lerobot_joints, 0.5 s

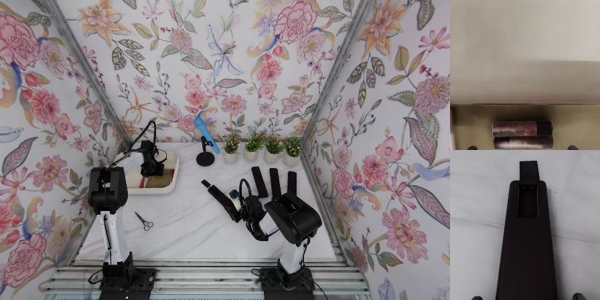R joints 27 104 19 56 -15 -7, 306 -93 30, 63 62 -47, 70 -71 -1, 59. L joints 1 126 96 -44 0 0, 484 316 36, 27 1 -96, 3 -100 0, 60. Camera -112 -68 870, 68 0 -73, 0 -100 0
{"right_j1.pos": 27.3, "right_j2.pos": 103.5, "right_j3.pos": 18.6, "right_j4.pos": 56.4, "right_j5.pos": -15.3, "right_j6.pos": -7.4, "right_grip.pos": 63, "left_j1.pos": 1.2, "left_j2.pos": 126.4, "left_j3.pos": 96.0, "left_j4.pos": -43.8, "left_j5.pos": 0.1, "left_j6.pos": -0.4, "left_grip.pos": 64}

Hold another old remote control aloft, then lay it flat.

{"right_j1.pos": 18.6, "right_j2.pos": 83.7, "right_j3.pos": 21.3, "right_j4.pos": 31.0, "right_j5.pos": -9.9, "right_j6.pos": -4.5, "right_grip.pos": 64, "left_j1.pos": -2.4, "left_j2.pos": 115.8, "left_j3.pos": 105.9, "left_j4.pos": -67.1, "left_j5.pos": 1.2, "left_j6.pos": 5.6, "left_grip.pos": 64}
